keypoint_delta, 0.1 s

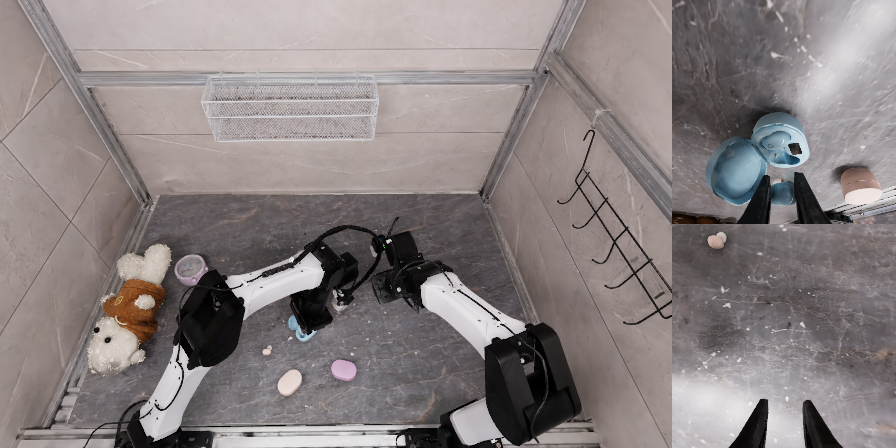R 123 784 457, -18 87 46, 93 0 37, 26. L -75 838 374, -24 96 -12, 49 1 -87, 18. Camera 891, 0 77 64, 100 0 0

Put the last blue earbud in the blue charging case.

R500500500504500502496500498 L503508501493498504500499498
